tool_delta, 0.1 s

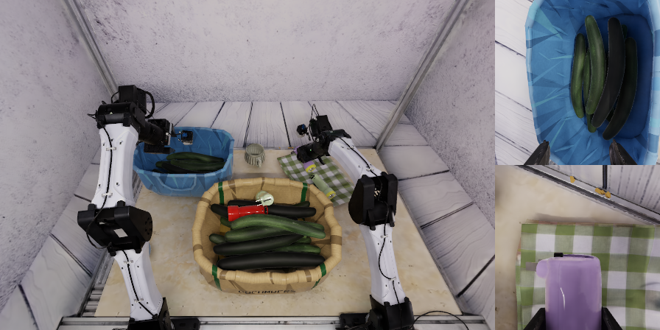R 236 704 674, -19 85 49, 92 -2 39, 36. L -254 510 551, 24 81 53, -7 56 -83, 43. Camera 803, 0 75 66, 100 1 0

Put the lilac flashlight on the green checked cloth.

R494509533498504503490 L500500500500500500499
